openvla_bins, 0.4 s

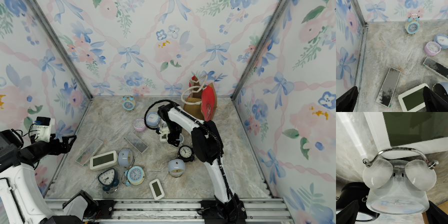R 59 159 821, 25 68 69, 21 -73 65, 92. L -458 109 598, 6 -25 97, 100 6 -5, 91. Camera 796, 0 -63 -78

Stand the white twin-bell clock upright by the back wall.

128 134 135 128 128 128 255 128 128 128 128 128 128 255
